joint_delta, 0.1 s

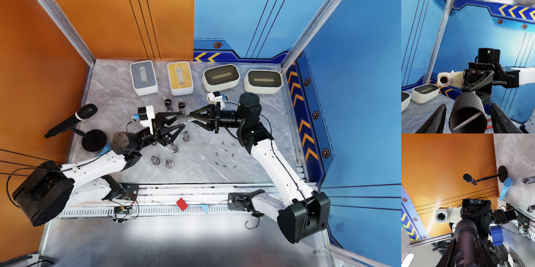R joints 25 80 58 7 -65 89, 265 -17 313, 0 99 -11, -19 -11 -98, 24. L joints -37 76 25 74 24 -29, 247 30 311, 42 -84 35, -90 -32 31, 54. Camera 15 -35 849, 34 -2 -94, 9 -99 5

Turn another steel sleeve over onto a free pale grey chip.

R500500500500500500488 L500500500500500500496
